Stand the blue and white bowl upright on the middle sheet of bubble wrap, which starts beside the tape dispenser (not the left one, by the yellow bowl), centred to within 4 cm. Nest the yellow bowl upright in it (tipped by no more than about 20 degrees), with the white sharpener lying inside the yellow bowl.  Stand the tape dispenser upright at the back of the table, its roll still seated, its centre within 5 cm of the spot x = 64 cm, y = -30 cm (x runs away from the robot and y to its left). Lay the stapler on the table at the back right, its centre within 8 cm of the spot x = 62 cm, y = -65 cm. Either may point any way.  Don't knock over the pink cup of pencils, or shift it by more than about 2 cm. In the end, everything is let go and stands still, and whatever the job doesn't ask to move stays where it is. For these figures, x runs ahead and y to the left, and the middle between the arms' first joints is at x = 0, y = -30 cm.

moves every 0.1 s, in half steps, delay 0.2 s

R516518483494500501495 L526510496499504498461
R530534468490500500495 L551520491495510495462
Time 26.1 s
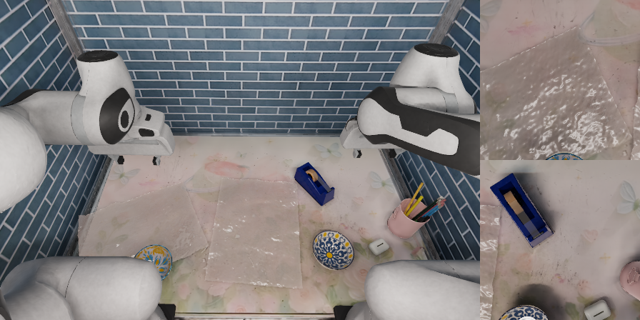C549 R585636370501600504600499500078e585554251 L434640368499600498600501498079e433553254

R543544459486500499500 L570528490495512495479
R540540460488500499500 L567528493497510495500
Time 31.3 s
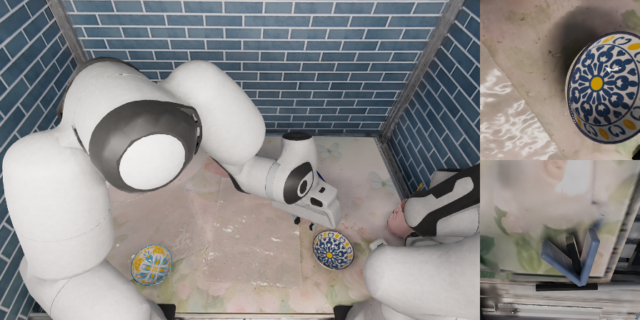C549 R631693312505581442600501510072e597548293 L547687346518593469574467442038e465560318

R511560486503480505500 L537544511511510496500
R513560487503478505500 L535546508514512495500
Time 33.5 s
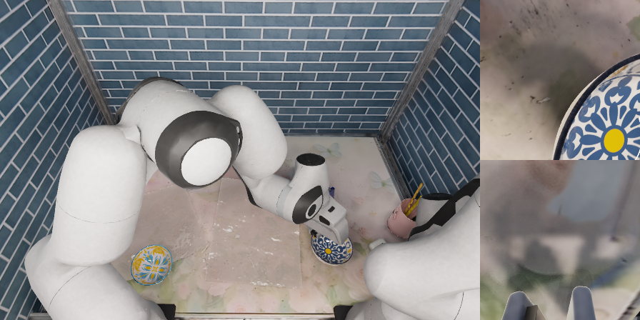C549 R633711308513582445597500523030e609557316 L558703348519595477565470430003e476571326

R474470525497506495500 L494492501
R486486509 L508504492
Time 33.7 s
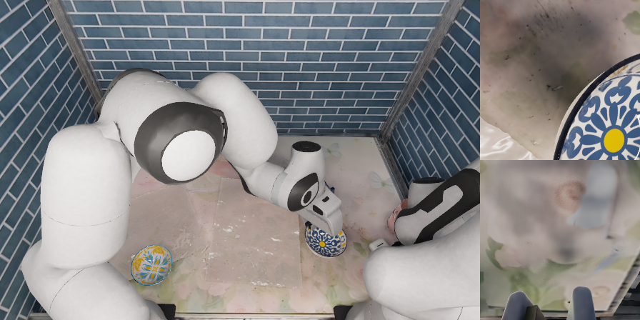C549 R627700315516581444598493517030e599550304 L552696352517595475559470425003e471566324

R487484511500504498500 L507502497
R487482511 L503500505
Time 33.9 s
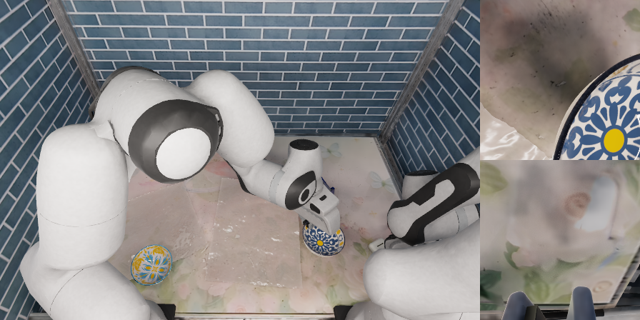C549 R624698317516580443598491515030e597549301 L551695351517595475559470425003e470565324

R486486507 L503500503
R488490506498502500500
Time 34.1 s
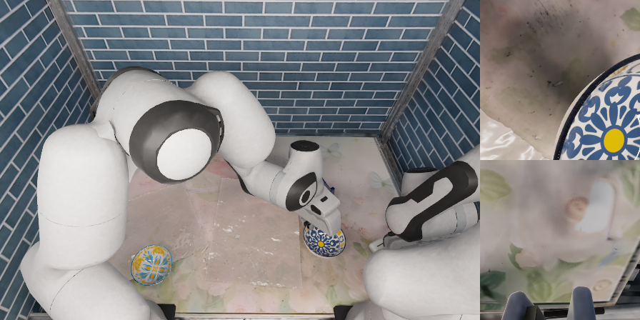C549 R624696318516580443599490514030e596549299 L551696351517595476559470425003e470566324

R488488506
R490488508500502498500
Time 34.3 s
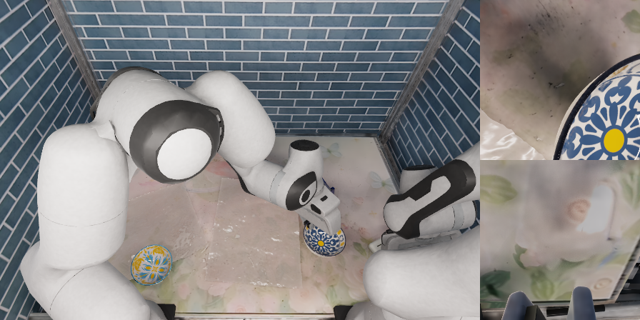C549 R623695319516580443599490513030e595548298 L552696351517595476559470425003e470566324

R492490506
R494494501
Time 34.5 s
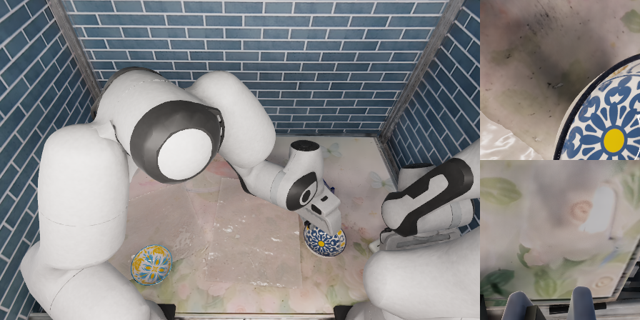C549 R622695320516580442599489513030e594548297 L552696351517595475559470425003e470566324

R494498499
R496498499
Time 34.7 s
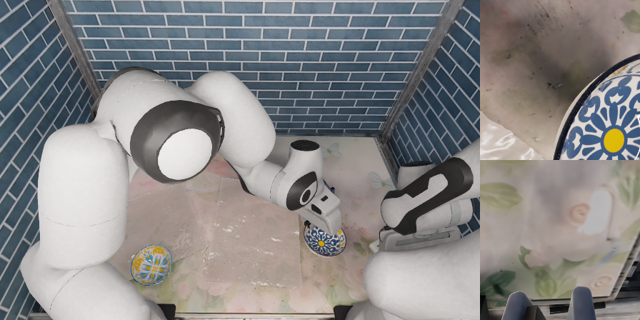C549 R621694320517580443599488513030e594548296 L552696351517595475559470425003e470566324

R496498499
R496498499
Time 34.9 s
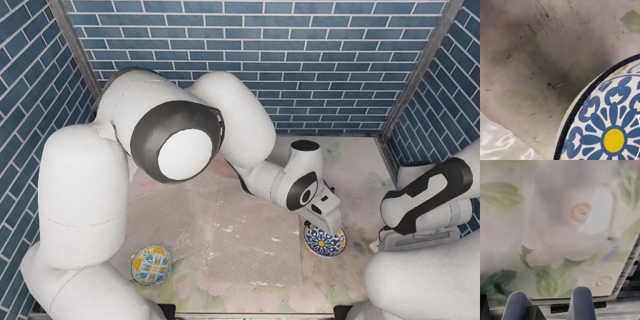C549 R621694320517580442599488513030e594548296 L552696351517595475559470425003e470566324

R496498499
hold
hold
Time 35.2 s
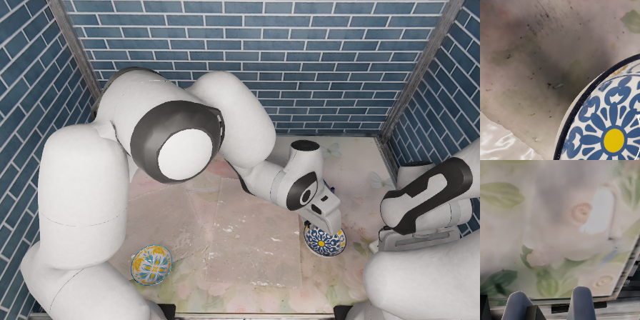C549 R621694320517580442599489512030e594548296 L552696351517595475559470425003e470566324

hold
hold
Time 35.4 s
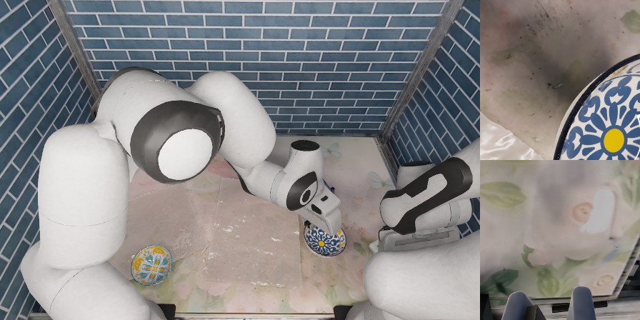C549 R621694320516580442599489512030e594548296 L552696351517595475559470425003e470566324

R487492522500486498500 L474502513
R475484546501472496500 L451504526500504500500
R467480560501466494500 L433506534
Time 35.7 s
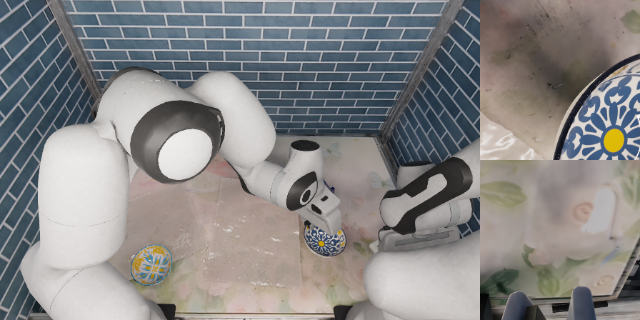C549 R620693321517580443598489514030e593548296 L552696352517595475559470425003e470566324

R472484557501468494500 L435502530500504500500
R478488559501468496500 L444502522500506500500
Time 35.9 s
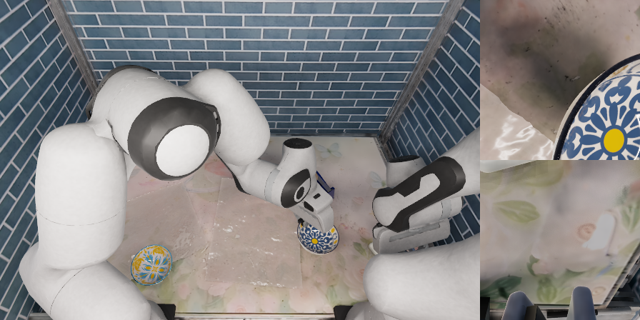C549 R617692326525580446596487526030e591548295 L546697355517595475558470424003e468565325

R478490561501466494500 L441502523500506500500
R481494563501470496500 L438502527500506500500
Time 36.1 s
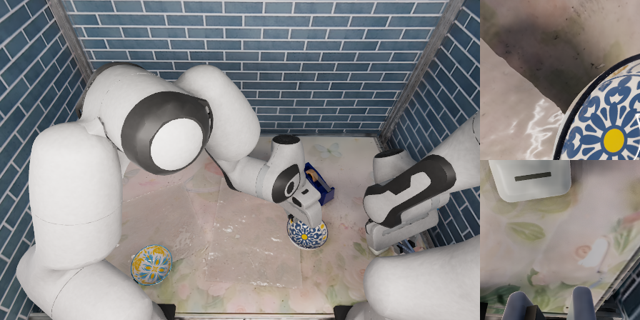C549 R614690332533580450592486537030e589547295 L539697358516595475556470423003e465564326

R483498564500474500500 L438502527
R488500567497480503500 L441502525500506500500
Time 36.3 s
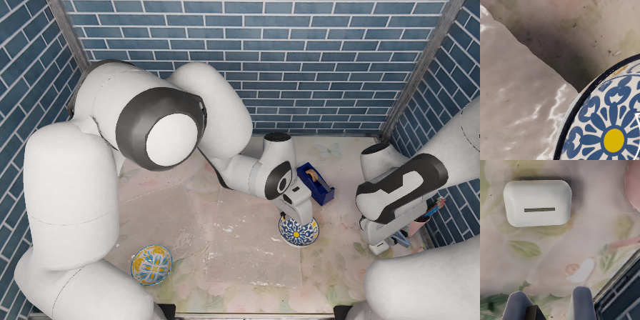C549 R612689339540580455586484548030e588548297 L533698361515595474555470422003e463563327

R488502567497482503500 L440502527500508500500
R490506568495484503500 L438504527500506500500
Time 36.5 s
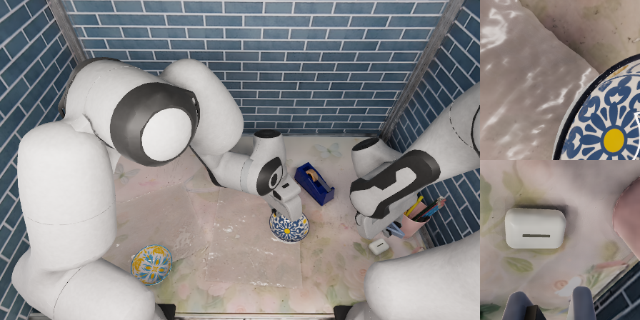C549 R610688345543580459581485556030e587548300 L527698364515595474553470421003e460563327

R490508568495484503500 L436504528500506500500
R494510568495484505500 L439506525
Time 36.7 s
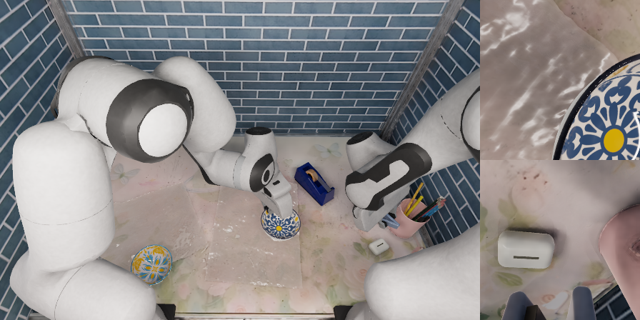C549 R609688352545580461578487562030e587549304 L521699367515595473551470420003e458562328

R497512567497484505500 L438506527500504502500
R501514566497486503500 L454518520501506502500
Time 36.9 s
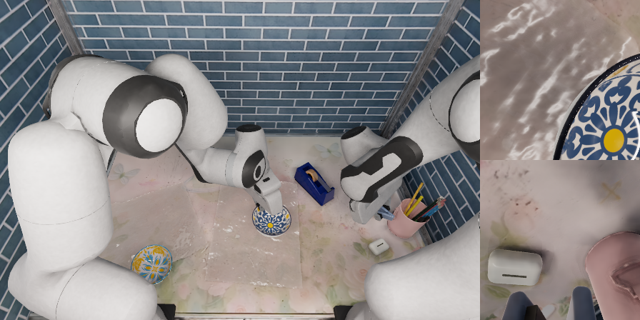C549 R608689359546580463574489567030e587550309 L515700370514595473550469419003e456562329

R501516568497486503500 L466532513
R501518568497486503500 L487538503
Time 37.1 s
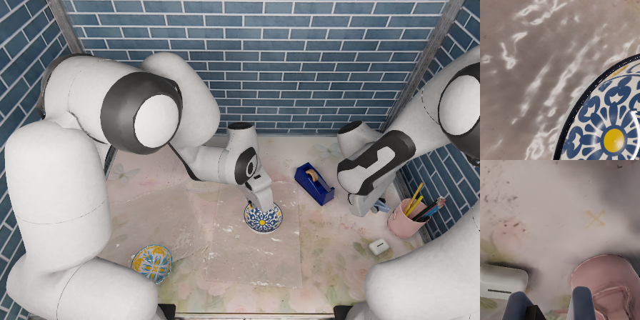C549 R607690364546581464571491570030e587552313 L510700373514595473549470418003e454562330

R501518568497486503500 L496534501
R501518568497484503500 L501514502
